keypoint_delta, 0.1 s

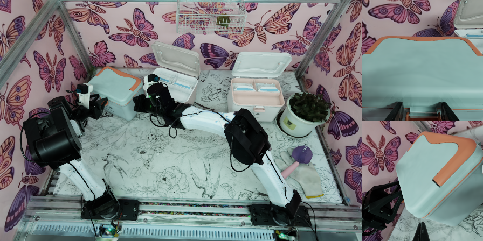R -190 671 559, -75 33 58, 62 67 41, 0. L -346 702 593, 45 21 87, 89 0 -46, 40. Camera 842, -1 83 56, 100 1 0

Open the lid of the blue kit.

R500499501500499500500499501 L500500500496501503503501498
